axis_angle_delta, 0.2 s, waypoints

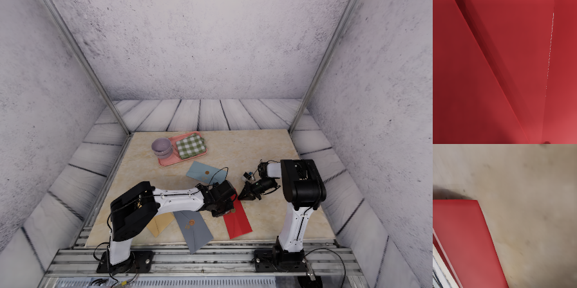R 263 -177 13, -18 73 -66, -8 -68 -73, 0. L 202 -111 21, 10 -42 -90, 23 -87 43, 0. Camera -61 -59 802, 66 0 -75, 0 -100 -1

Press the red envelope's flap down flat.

right position: -0.5 -0.2 -0.8; rotation: -0.85 0.39 0.36 2.8
left position: 0.4 0.1 -1.0; rotation: 0.60 0.01 0.80 1.9
